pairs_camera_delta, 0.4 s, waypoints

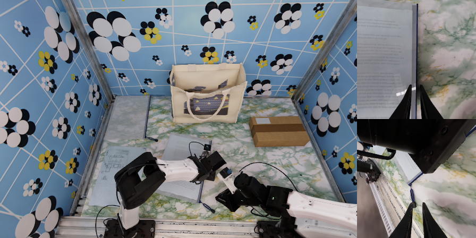R 169 321 788, -62 29 73, 71 -19 68, 17. L 126 241 906, 22 20 95, 96 14 -25, 16. Camera 893, -4 -61 -79

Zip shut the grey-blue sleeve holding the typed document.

R: position x=-4 y=+25 z=-13 rotation rx=+15.0 ry=+4.6 rz=-14.3 grip=+9 | L: position x=-36 y=+6 z=-41 rotation rx=-11.2 ry=-2.4 rz=+3.8 grip=+24
